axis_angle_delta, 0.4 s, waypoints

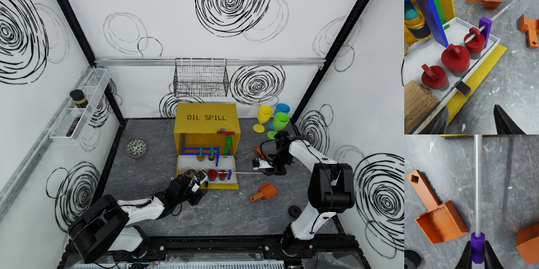R 310 -281 82, -1 16 -99, 100 -2 -1, 15. L 236 53 78, 51 -64 -58, -78 -62 0, 55. Camera -119 63 901, 64 -2 -77, -1 -100 1

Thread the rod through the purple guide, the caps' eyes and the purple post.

right position: 0.1 1.4 0.0; rotation: -0.43 -0.71 -0.56 0.4; gripper: 1.3
left position: 0.0 0.0 0.0; gripper: 5.4
